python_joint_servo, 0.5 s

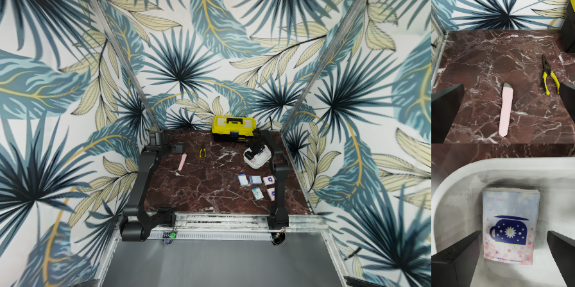R joints 5 136 117 -76 -8 -37, 437 -239 45, -8 13 -99, 67 -73 -15, 60. L joints 0 70 74 -44 1 0, 354 302 285, 76 -2 -64, -1 -100 2, 86. Camera -95 40 891, 61 0 -79, 2 -100 1
right.servo_j([0.095, 2.365, 2.048, -1.327, -0.140, -0.652])
right.gripper.move(0.060)
left.servo_j([0.000, 1.222, 1.294, -0.770, 0.020, -0.007])
left.gripper.move(0.086)

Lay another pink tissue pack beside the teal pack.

right.servo_j([0.101, 2.369, 1.979, -1.253, -0.140, -0.644])
right.gripper.move(0.043)
